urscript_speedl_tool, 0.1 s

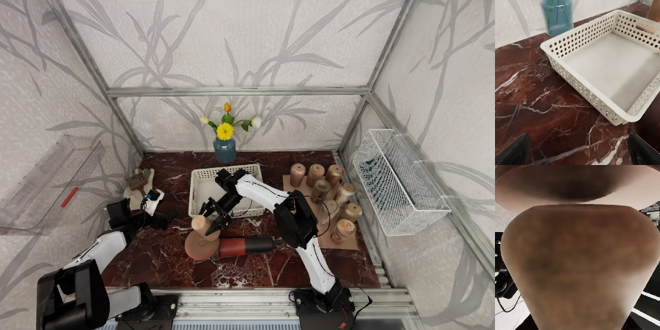R -161 682 298, -70 24 -67, 68 -7 -73, 57. L -334 751 408, 53 48 70, 80 -1 -59, 95. Camera 878, -1 76 65, 100 1 0

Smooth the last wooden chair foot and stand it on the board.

speedl(in_tool([0.091, -0.010, 0.004, -0.01, 0.24, 0.08]), a=5) # right
rq_move(210) # right
speedl(in_tool([0.000, 0.000, 0.000, 0.00, 0.00, 0.00]), a=5) # left
rq_move(0) # left
